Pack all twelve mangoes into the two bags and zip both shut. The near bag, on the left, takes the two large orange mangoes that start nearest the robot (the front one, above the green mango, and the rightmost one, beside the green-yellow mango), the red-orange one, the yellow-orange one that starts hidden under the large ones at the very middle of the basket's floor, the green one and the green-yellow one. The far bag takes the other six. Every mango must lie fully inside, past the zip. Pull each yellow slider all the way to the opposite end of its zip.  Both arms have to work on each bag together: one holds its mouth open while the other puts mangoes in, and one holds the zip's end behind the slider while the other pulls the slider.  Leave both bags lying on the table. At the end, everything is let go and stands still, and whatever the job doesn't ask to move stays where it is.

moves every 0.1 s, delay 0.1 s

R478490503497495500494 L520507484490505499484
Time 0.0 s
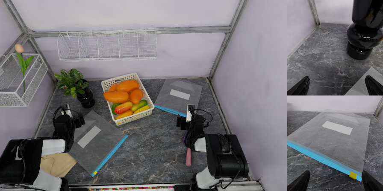C551 R561705379498543590600498503090 L396699376473539588596503528090

R456480505495490500494 L539513469481510498484
R439469509493486500491 L554515454475512499476
R437463510493487500494 L554519445471512502483
R442471507490489499492 L548526438468510508476
R444479502487490498494 L542526435468508513484
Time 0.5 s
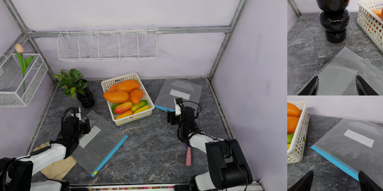C551 R537693383480547586597499524077 L418702362491559580600507506051

R444481501486489497495 L538515435473507519477
R444480502486489497500 L534506436478507523485
R443482503486489496500 L530498436484507527491
R443485502485489495500 L525493438488507530500
R444486501486489494500 L522488442495508534500
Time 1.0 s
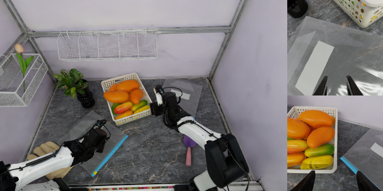C551 R510680386465556575590500543072 L443705337493577563593528476027

R446484501487489493500 L519483447501509536500
R453487499488490493500 L518476454508512535500
R459489499489490493500 L518469462513514533500
R478498496491494494500 L516465473517514528500
R492505495493497496500 L516464480518515526500
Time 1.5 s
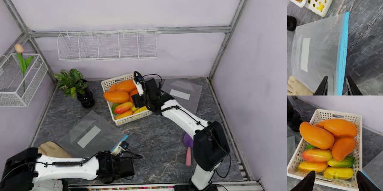C551 R489671389458564564584500554072 L461700316483571568568559456027

R501509493495499496500 L504471492515509519500
R501506495496499498500 L495477501512504513500
R500503498 L489483507509501508500
L491486508507500506500
L493487507506500505500
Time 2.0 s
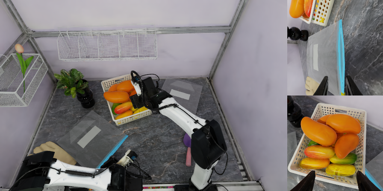C551 R490673386460569560584501555072 L464696312481563575556570456027

R498498501 L494488506506500505500
R498498501 L495490505505500504500
R499498501 L497493504503500503500
L498497502
hold
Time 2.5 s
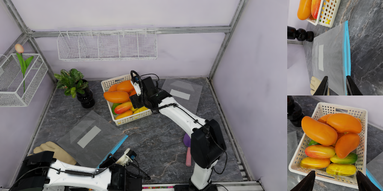C551 R490673386459569560583501555072 L462693313479558578553574459027

hold
hold
hold
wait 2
L501512508
L502524517
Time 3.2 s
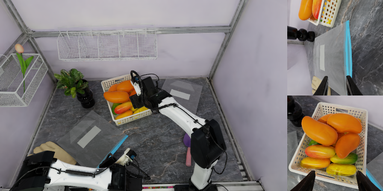C551 R490673386459569560583501555072 L462693314478558578553574460027

L502534523
L503536522
L508529517
L510523514501503498500
L509519512501503498500
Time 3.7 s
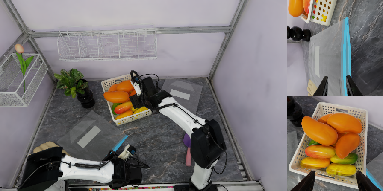C551 R490673386459569560583501556072 L461704322475559577554574460027

L505518510
L503516508
L503513506
L502512505
L501511505
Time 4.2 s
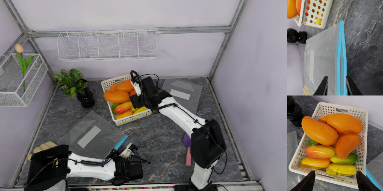C551 R490673386459569560583501556072 L463708325476559577554574460027

L500512504
L499512504
L499510503
L499507502
L500505501
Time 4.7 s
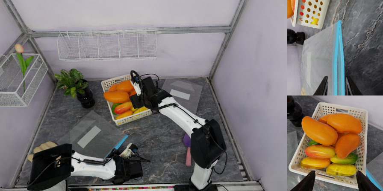C551 R490673386459569560583501556072 L462711327477559577554574460027

L499504500
L498504500
L499503500
hold
hold
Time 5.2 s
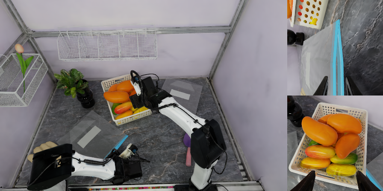C551 R490673387459569560583501556072 L462712327477559578554574460027

hold
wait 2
L497501499
L496502500
L493502502
L492500506
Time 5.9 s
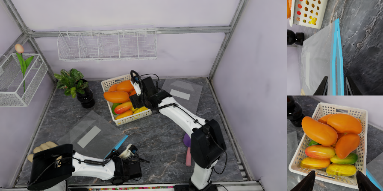C551 R490673387459569560583501556072 L461713327477559578552575459027

L490498509
L492495510
L494493510501500496500
L496494510501500496500
L499495507501500496473
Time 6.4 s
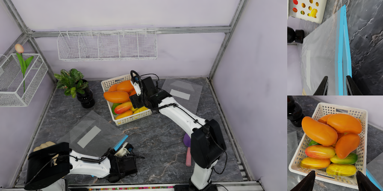C551 R490673387459569560583501556072 L455715330475559577551576460027

L503495504501501496473
L505494502501501496490
L505494501501501496500
L505494501501500496500
L504494501501500496500
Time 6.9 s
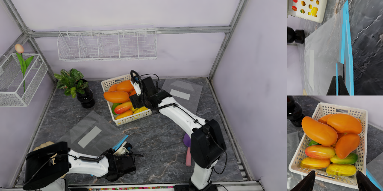C551 R490673387459569560583501556072 L455715331475558577551576459001

L501484502501501496500
L499476503500502497500
L491466505499502497500
L485462507497502499500
L480462507494502499500
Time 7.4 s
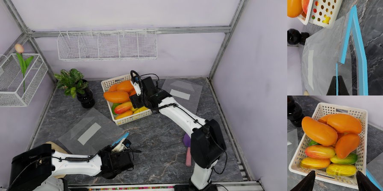C551 R490673387459569560583501556072 L454703333480557580557573462001

L480463506491503499500
L483464505489504497500
L487462505488505495500
R494500500503491492495 L489462505487506493500
R489500500505481484495 L489463504487507493500
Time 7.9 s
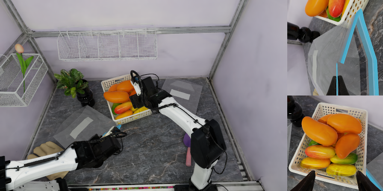C551 R489673387459569560582500557070 L444686338484563576563566459001

R486502499507474478493 L490464503486508492500
R485508495507469475500 L491464503485509491500
R485516491506467473494 L492463503485509490500
R486521490505465472500 L494463502486509489500
R486524490505464473495 L495463501486510489500
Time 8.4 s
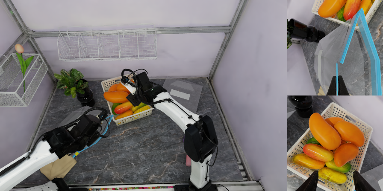C551 R483672390458572555556472578060 L435668342492573568570553452001

R487526489505463474500 L496463500487510489500
R487529488506463475500 L496463501488510490500
R486531488506462475500 L498465502488510491500
R485534489506462476500 L498468502489510493500
R484536490506461477500 L499469502491509494500
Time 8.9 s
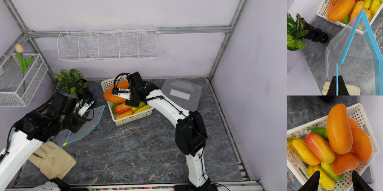C551 R476681390458579545508453588057 L428651346501579562574541447001

R485539489505461479500 L499472500493509495500
R486542489505460479500 L500473500494508495500
R491531488503470485500 L500476501495507496500
R496519488500481491500 L500477502496506496500
R500508488498490495500 L504487501496506496500
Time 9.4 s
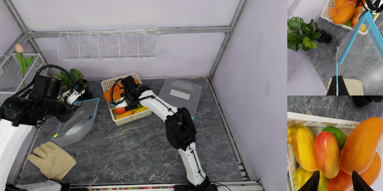C551 R471693389459584536464449578057 L423638348504581559574537443001

R501504489497494497500 L507494499497505496500
R501504490496496498500 L510500499497505496500
R502505490496498498500 L509500500498505496500
R501505491496499499500 L510498502499504496500
R501504493497499499500 L510498503500504496500
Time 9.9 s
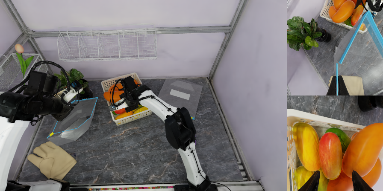C551 R471693388459585534460450577057 L423638347506582556572536441001

R501503495 L508497503500503496500
R501503497 L506498502500502497500
R501502499 L504497502
L501499502
hold
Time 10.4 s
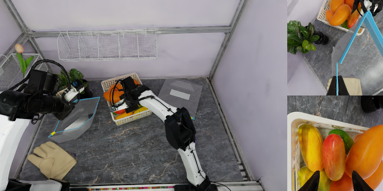C551 R471693387459586532459451577057 L425637347510582556572533439001

hold
hold
hold
hold
hold
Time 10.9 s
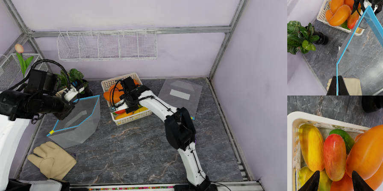C551 R471694387460586532459452577057 L425637347510582556572533439001

hold
hold
hold
hold
hold
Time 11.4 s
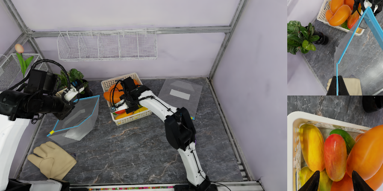C551 R471694387460586532459452577057 L425637347510582556572533439001

hold
hold
hold
hold
hold
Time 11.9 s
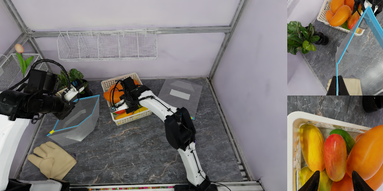C551 R471694387460586532459452577057 L425637348510582556572533439001

hold
hold
hold
hold
hold
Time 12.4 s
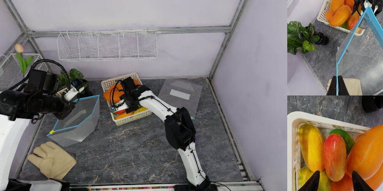C551 R471694387460586532459452577057 L425637348510582556572533439001

hold
hold
hold
hold
hold
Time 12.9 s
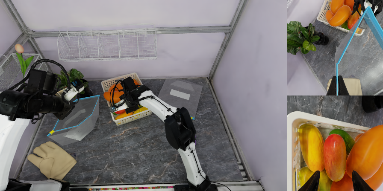C551 R471694387460586532459452577057 L425637348510582556572533439001

hold
hold
hold
hold
hold
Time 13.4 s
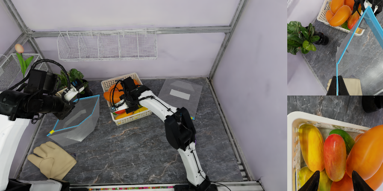C551 R471694387460586532459452577057 L425637348510582556572533439001

hold
hold
hold
hold
hold
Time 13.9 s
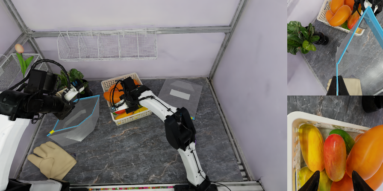C551 R471694387460586532459452577057 L425637348510582556572533439001

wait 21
R500508505500501499500
R500516510499501497500
R499524515499501496500
R498532518498501495500
R496539517498501495500
R496540516498501497500
R497531514
R497524513
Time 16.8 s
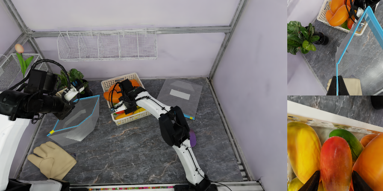C551 R468703391462587532457453577057 L425637348510582556572533439001

R500522509499501498495
R501521507498501498495
R502519506498501498493
R502517505498501498493
R502517505498501498493
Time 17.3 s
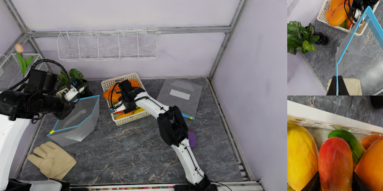C551 R468705392462587532457453577050 L425637348510582556572533439001

R502516505499501498493
R503515504498501498493
R504513503498501498495
R504512502498501498495
R505511500498501498506
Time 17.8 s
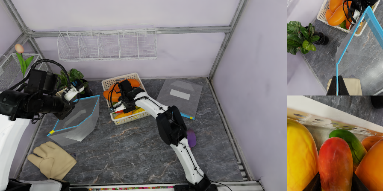C551 R467706394461586532458452577048 L425637348510582556572533439001

R505510498498501498500
R504509498
R504508498
R504508498
R504508498
R503507498
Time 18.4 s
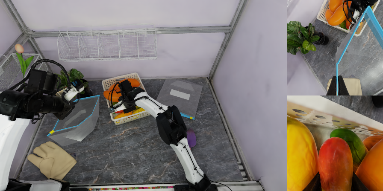C551 R467707394461587532458453577048 L425637348510582556572533439001

R503506497
R503506497
R503506497
R503506497
R503505497
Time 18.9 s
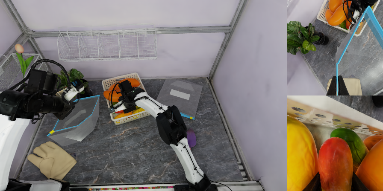C551 R467707394461587532458453577048 L425637348510582556572533439001

R503505497
R503505497
R503505497
R503505497
R503505497
R503498497
R503492497
R502483498
R502474498
R501451498502500501500
R500429499505500503500
R499409499507500506500
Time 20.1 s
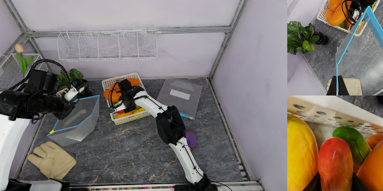C551 R469705393466590529457458580048 L425637348510582556572533439001

R497397499510500510500
R505405484507508515500
R516418467502516519500
R522420455499524525500
R517408459502530532500
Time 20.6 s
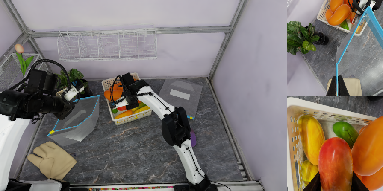C551 R478692384469591527468463587048 L425637348510582556572533439001

R508404466505533537500
R503409468503533538500
R498417468500532539500
R495422468498532539500
R490424467496531539500
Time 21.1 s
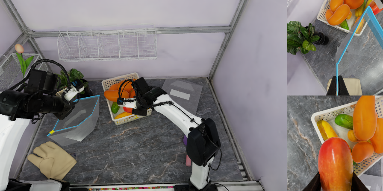C551 R488678370461584537519468593048 L425637348510582556572533439001

R486423465496530540500
R483423467495529541500
R483424468494529541500
R480425471492529541500
R478426471491528542500
